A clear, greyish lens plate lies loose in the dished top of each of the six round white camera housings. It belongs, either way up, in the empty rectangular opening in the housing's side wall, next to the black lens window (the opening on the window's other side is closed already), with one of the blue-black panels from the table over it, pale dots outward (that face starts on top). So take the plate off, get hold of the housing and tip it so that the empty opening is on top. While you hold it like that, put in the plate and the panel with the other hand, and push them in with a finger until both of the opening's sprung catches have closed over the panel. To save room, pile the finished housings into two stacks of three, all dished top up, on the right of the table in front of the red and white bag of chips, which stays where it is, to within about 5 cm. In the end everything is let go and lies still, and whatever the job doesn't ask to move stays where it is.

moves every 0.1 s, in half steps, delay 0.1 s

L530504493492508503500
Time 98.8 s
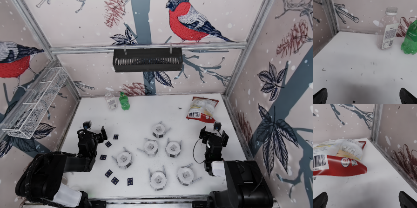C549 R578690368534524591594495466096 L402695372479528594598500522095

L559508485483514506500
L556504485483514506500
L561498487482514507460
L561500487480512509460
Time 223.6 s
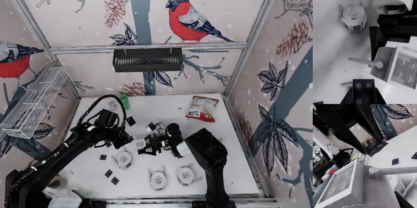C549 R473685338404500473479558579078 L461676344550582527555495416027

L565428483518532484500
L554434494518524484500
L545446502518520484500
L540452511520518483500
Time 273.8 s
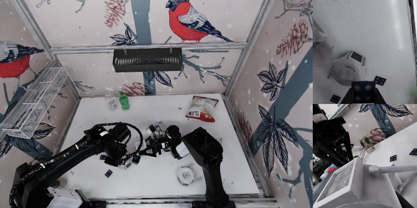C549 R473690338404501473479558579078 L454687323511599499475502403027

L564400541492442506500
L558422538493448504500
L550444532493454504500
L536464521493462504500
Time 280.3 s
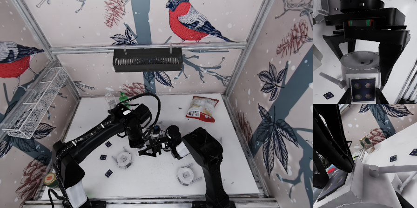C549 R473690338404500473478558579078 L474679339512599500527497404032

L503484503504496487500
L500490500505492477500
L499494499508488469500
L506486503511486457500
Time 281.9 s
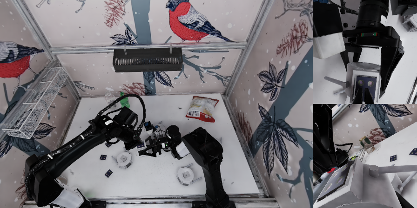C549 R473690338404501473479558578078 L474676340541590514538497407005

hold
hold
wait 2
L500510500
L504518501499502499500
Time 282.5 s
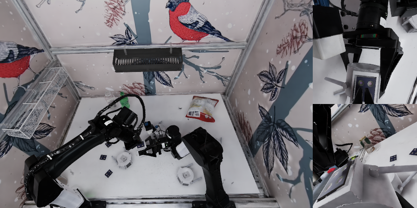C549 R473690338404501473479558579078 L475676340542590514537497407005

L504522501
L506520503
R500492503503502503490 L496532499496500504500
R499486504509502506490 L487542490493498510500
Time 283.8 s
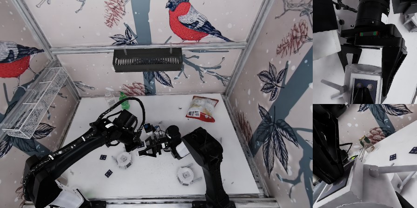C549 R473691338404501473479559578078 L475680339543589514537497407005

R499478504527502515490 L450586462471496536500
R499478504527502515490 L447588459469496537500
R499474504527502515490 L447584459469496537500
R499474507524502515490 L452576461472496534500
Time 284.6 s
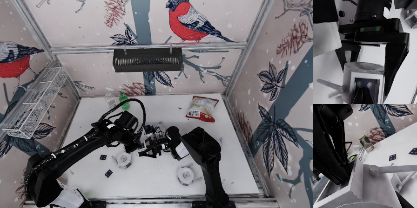C549 R473692338404500473478556580078 L474683339541590512538495408004

R499472507520502511490 L454568464473498533500
R499472507520502511490 L454568464473498533500
R499472504517502511490 L454568464473498533500
R499474504517500511490 L454568464473498533500
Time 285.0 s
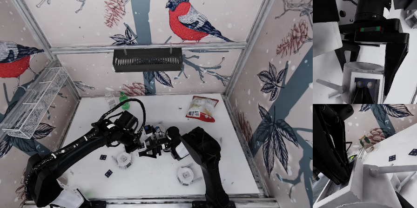C549 R473692338404500473478554581078 L474683339541590512538495408004

R499474504516500510490 L453570462473498533500
R499476501514500508490 L453572462473498533500
R499478501511500506490 L452574461472498534500
R499482501510500504490 L452576461472496534500
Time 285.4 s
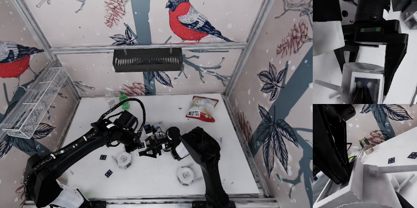C549 R473691338403499474477552582078 L474682339542590513538496407004

R499482501509500506490 L450576462472496534500
R499484501509500506490 L450576462472496534500
R497484500500498500490 L467552473480498526500
R499486499490498496490 L483530483489500514500
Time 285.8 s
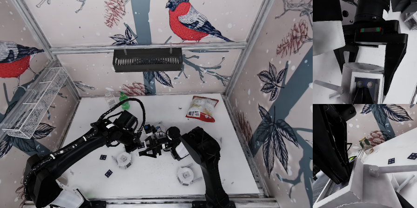C549 R473691338403498474477551583078 L474681339542590513538496407004

R500490497484498493490 L493516490493500510500
R501500496482500490490 L496494496494500506500
R501512493476500487490 L497476500494500506500
R500526492473498485490 L497472497493500507500
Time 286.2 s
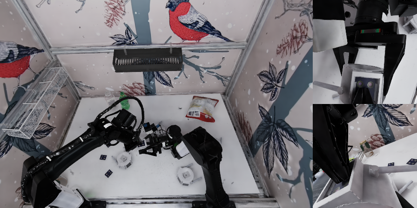C549 R473686340403497474476546585078 L475677340545588516538498407004

R500540489469498483490 L497468497493502507500
R501560487462498479490 L497464500494500509500
R521564490459512473490 L497482500494500509500
R542562494456526468490 L496498499494500509500
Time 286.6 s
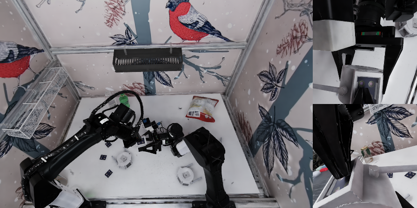C549 R473679340404494474474536590078 L475668340546587516537498407004

R565568499457540464490 L494512497493502510500
R579582508459548462490 L494516500494500509500
R589592515464550459490 L484526473493496518500
R595600515467550456490 L476538442492494526500
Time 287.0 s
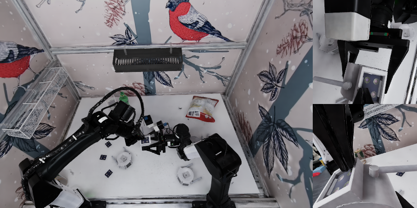C549 R481674340400497490490535593078 L480663340554583516533496406004

R571600511464538462490 L463544441488492530500
R559610502459532462490 L471538430489492526531
R534642491442518462490 L486516461497494514531
R524656481432512464490 L491510475499496510516
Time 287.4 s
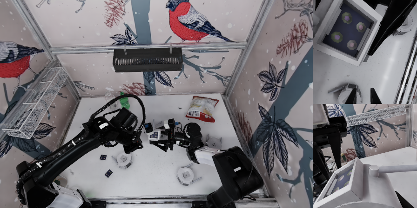C549 R491667344401499510510520597078 L477668332545588513535495406019

R517648480432506469490 L491506494500494508500
R532642479436514468490 L497510472500496508500
R551636480440522464490 L500514443499496510500
R547634478439520465490 L500512446500498508500
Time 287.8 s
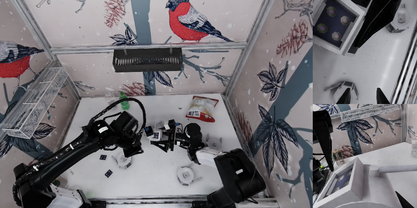C549 R493670345401503514515521597078 L477668328544589513536496407034

R551636480442520462490 L502508443501496507500
R535648476436514465490 L500506472501494507500
R528652471432510469490 L497510486501494507500
R520648466430504474490 L496508501501494507500
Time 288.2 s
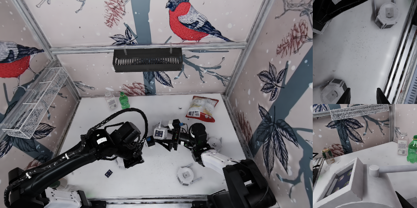C549 R499669347404508526527516595078 L479669317543590511534495406034

R515644465431502476490 L494506506503494506500
R515640465432502478490 L494506506503496506500
R532638467438510472490 L500510475501496507500
R549630473443518466490 L507514445501498507500
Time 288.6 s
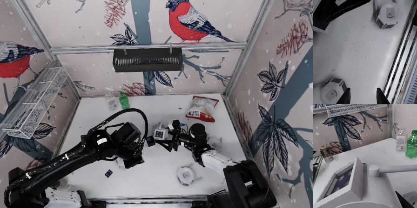C549 R500672347404512527529519594078 L478669317542590512536496407034

R544608476450514471490 L507512448500500506500
R546582476459514471490 L508506446
R549580476462514468490 L509506445503494503500
R559582477463518464490 L515514428501494504500
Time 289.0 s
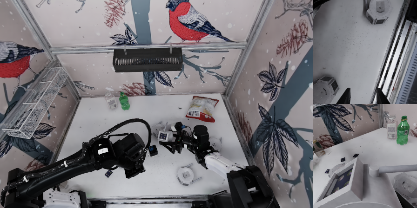C549 R506678348409522535540520590078 L480671307540591511534496406034

R545578474462512471490 L512508448503494503500
R544576473463512469490 L515510456503490503500
R548572474462512468490 L519512455503490503500
R558568476464514465490 L525516435503494503500
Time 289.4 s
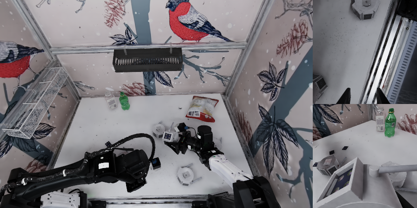C549 R513680349416531544550514586078 L482673296538592510533497406034

R544562473464510471490 L521516453501494501500
R542568469462508471490 L527522459501492504500
R548572466459506468490 L535530459501490504500
R558568467460510464490 L546534442503492506500
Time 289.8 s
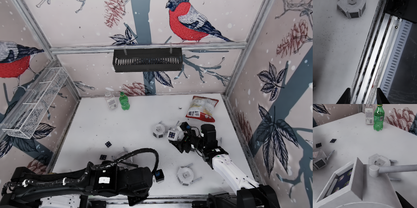C549 R520681352424541551557505582078 L485675286537592509532497405034

R545562463460506472490 L539522457503494503500
R543564456460504472490 L549522473503492500500
R548568454457504469490 L565520483503492497500
R556566457457506466490 L582526480504494499500
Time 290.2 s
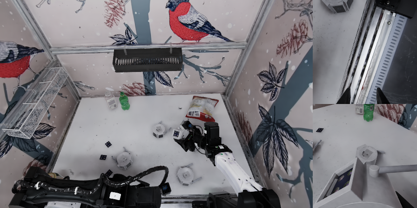C549 R526682354432549555562498579078 L489680277533594509532497405034

R558564456457504464490 L589532495
R558566453454502464490 L589532518503498500500
R559572449450500462490 L588528536
R559576446446500464490 L584526552503500500500
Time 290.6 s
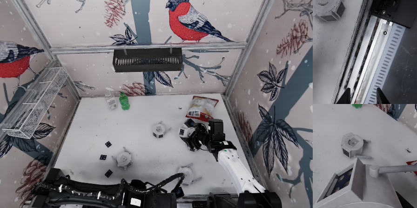C549 R536682357446560559565485575078 L502686276531595510534498406034

R558576442445498465490 L578526557
R555574439443496466490 L573526560500506503500
R555572436443494466490 L567528563500508503500
R553570435442494468490 L564528566500510503500
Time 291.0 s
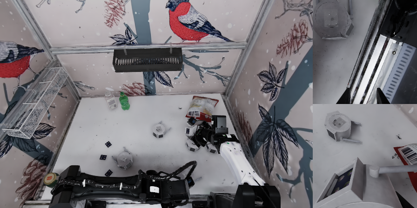C549 R546684360460572556563477574078 L513691286530595511537499407034

R552568430440494469490 L560530565500510506500
R533564426443494481490 L543522542499510504500
R532562425443492481490 L539524544500510506500
R535560422440492481490 L534528548499510507500
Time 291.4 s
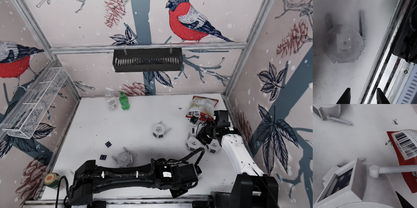C549 R554687361472581552558472576078 L521694297530595511537499407034

R542560426439490479490 L546532562499510507500
R529556422443494486490 L531532548497508509500
R538558419438490484490 L524538549497508511500
R542558418433486479490 L524538544497508511500
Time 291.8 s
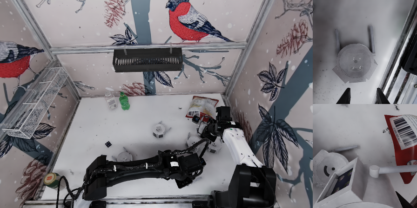C549 R560688363480586546554470579078 L528696305530595511536499407034

R536554421435488484490 L526532534497508509500
R536556415433486485490 L511530517497508509500
R532554408431486488490 L496526504497506509500
R530552409431486488490 L496518499499506507500
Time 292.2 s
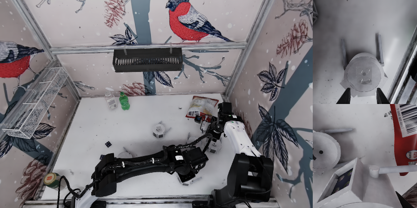C549 R569691365491593537546471584078 L531699311529595510535500406034

R518548408436488493490 L499516499497506506500
R508548404436490496490 L499516499497504506500
R505544404438490500490 L499518499497504506500
R504544405439492502490 L500516497497504506500
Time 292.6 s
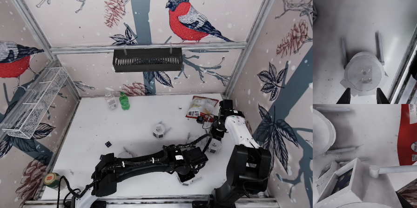C549 R575693366498596529540474588078 L531699311528595510534500406034

R502544404439492502490 L501514499
R499542404441494503490 L500508500
R498540405441494503490
R498538405441494503490
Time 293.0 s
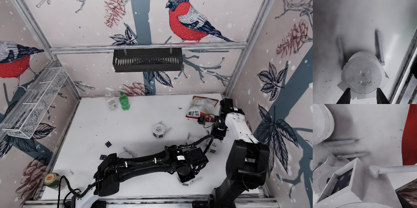C549 R578695366502597523535478591078 L531701311526596508532499405034

R494536404443496506490 L500496503
R487534403446496509490 L501496501
R482530401448498510490
R481530403449500512490
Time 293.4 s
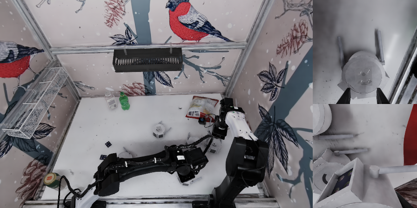C549 R580696366504598520533479592078 L531701311525596508532499405034

R479530404451500510490
R479530404451500510490
R479526407452500512490
R481520414456500510490
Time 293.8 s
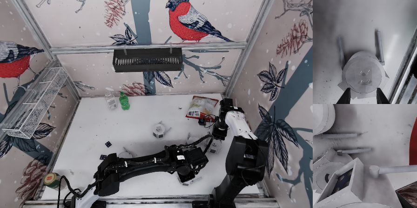C549 R580698365504599516533483593078 L531701311526596508532499405034

R482510421462500507490
R482504429468500507490
R485502438472500506490
R488502446476500504490
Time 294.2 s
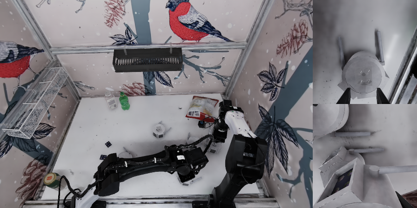C549 R579700361502600509533491594078 L531701311526596508532499405034

R488502455482500504490
R491502463484500504490
R493500473489500503490
R494500480492500503490
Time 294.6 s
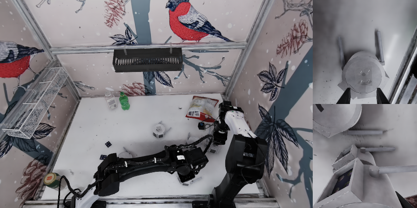C549 R578700356501600501533498594078 L531701311526596508532499405034

R497500489
R497500494
hold
hold
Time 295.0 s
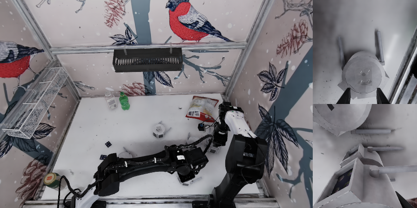C549 R578700354500600498533502594078 L531701311526596508532499405034

hold
R501506501501502499490 L501512501501494499500
R501512501 L504520501501488499500
R504516501503504500490 L506528503501486499500
R504518501 L503530503500486500500
R504520501 L503532503501488501500
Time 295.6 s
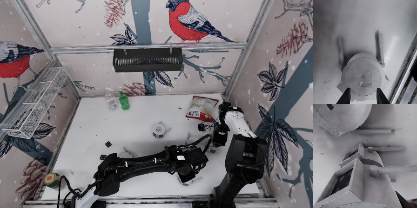C549 R578701354500600498533502594078 L532702311527596508536498407034

R503522503 L499536501501492501500
R503520503 L497538500503494503500
R503522503 L494536500
R503522503 L499526501
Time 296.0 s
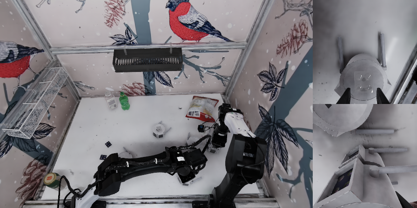C549 R578703354500600498533501594078 L531704311527596509539498408034

R503520503 L501522501
R503516503 L500520500
R503512503 L497520500
R501512501 L496522499
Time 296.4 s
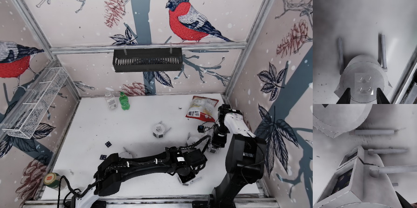C549 R578704354500600499533501594078 L532705312527596509539498408034

R503512500 L496522499
R503510500 L496518499
R501506501 L501510499
R499504501 L500506500
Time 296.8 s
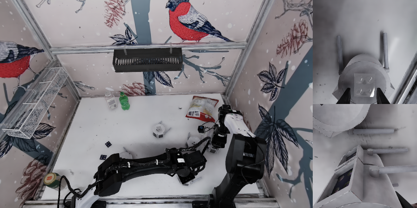C549 R579705354501600500534500594078 L531707311526596510540499408034

R499504499 L500504500
R499504499
R499504499
R499504499
R499504499
R499504499
R499504499
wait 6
L500506500
L500512500
L500518500
